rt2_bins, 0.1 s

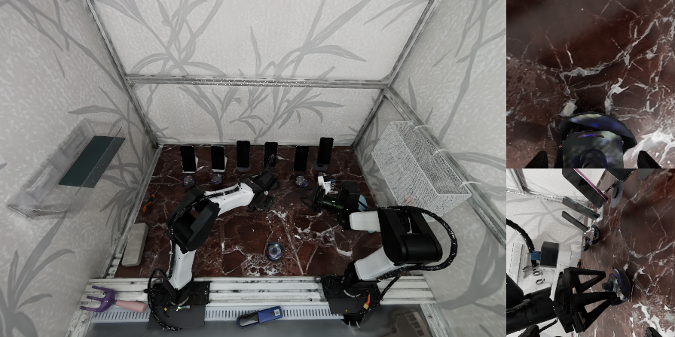R 325 -166 120, 50 84 -21, 7 -28 -96, 74. L 342 -1 49, 38 -19 -90, -46 -89 -1, 66. Camera -122 76 854, 63 -5 -78, -4 -100 3

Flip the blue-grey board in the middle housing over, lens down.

0 128 128 128 128 128 128 61 128 128 128 128 128 128 87
